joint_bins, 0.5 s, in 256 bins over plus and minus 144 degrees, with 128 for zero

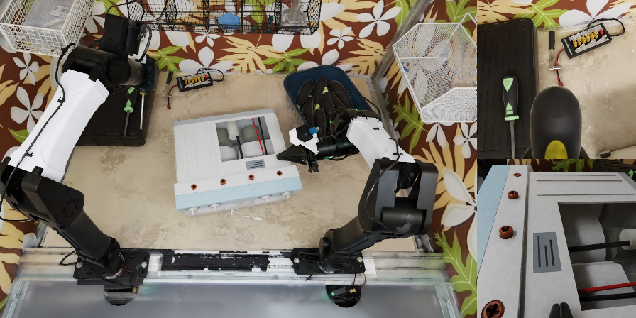R joints -5 90 61 -74 -67 -106, 245 -171 180, -2 93 -37, 100 3 3, 0. L joints -19 98 108 -57 -14 -6, 438 197 295, 68 2 -74, -10 -99 -12, 27. Camera -113 -36 834, 48 -2 -88, -2 -100 1

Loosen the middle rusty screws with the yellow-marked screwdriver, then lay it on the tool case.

128 128 128 128 128 128 0 138 142 138 116 126 131 0
